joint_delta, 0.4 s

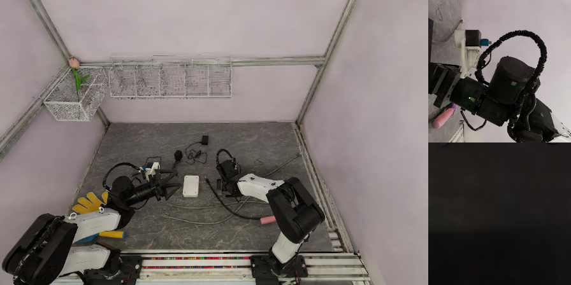R joints 33 96 50 -22 14 29, 313 -150 23, 42 -1 -91, 0 -100 1, 91. L joints -21 75 16 58 44 -90, 261 78 191, 42 -91 -2, 2 -1 100, 91. Camera -121 -73 878, 64 0 -77, 0 -100 -1

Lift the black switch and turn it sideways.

R497494508489483493433 L586657652499672506501
